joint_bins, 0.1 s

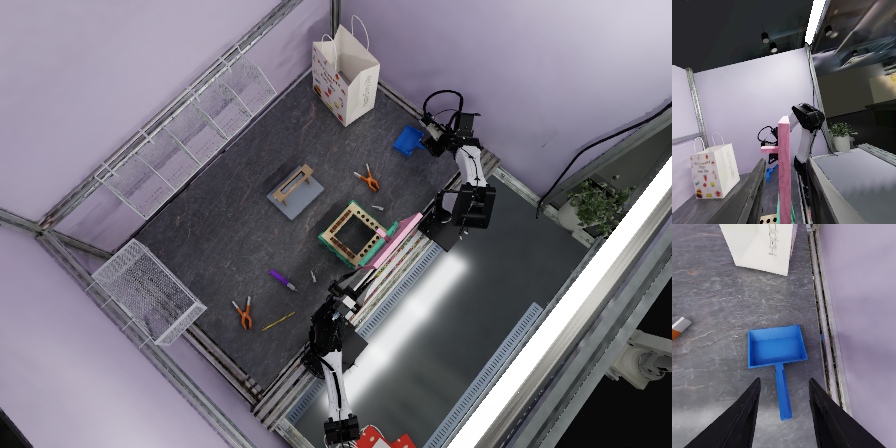R joints -54 60 33 -32 -30 -46, 214 -454 100, 67 -7 -74, -2 -100 7, 48. L joints -37 16 10 47 48 -19, 43 106 350, -7 -90 43, -98 -2 -22, 38. Camera -11 290 1498, 18 -20 -96, -74 -67 0

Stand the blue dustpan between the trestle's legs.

118 133 134 117 130 114 116 128 128 128 128 128 128 109
